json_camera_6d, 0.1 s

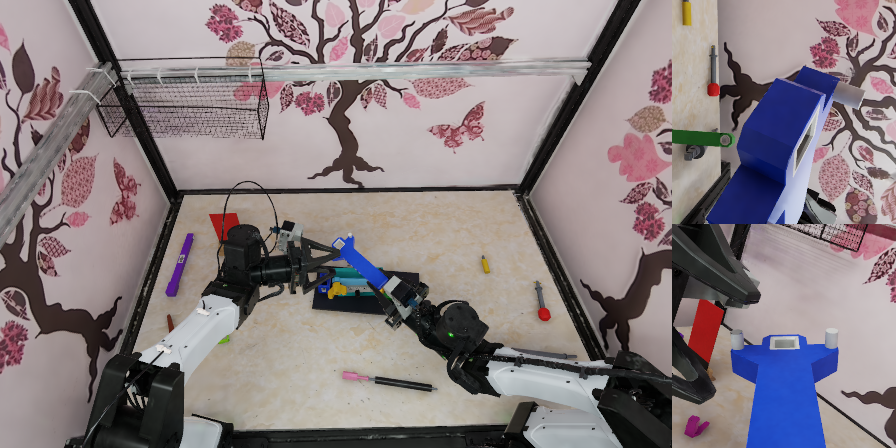R 87 115 760, -69 -60 41, 69 -71 14, 30. L -10 81 771, 96 -9 25, 13 -66 -74, 61. Camera 894, 0 -64 -77
{"right": {"position": [0.087, 0.115, 0.760], "rotation": [-0.208, -0.380, -0.901, 0.694, -0.706, 0.138], "gripper": 0.030}, "left": {"position": [-0.010, 0.081, 0.771], "rotation": [-0.235, -0.750, 0.619, 0.131, -0.655, -0.744], "gripper": 0.061}}

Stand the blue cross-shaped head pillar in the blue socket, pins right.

{"right": {"position": [0.086, 0.117, 0.763], "rotation": [0.178, -0.697, -0.694, 0.701, -0.405, 0.587], "gripper": 0.000}, "left": {"position": [-0.012, 0.086, 0.772], "rotation": [-0.233, -0.743, 0.627, 0.139, -0.664, -0.735], "gripper": 0.062}}
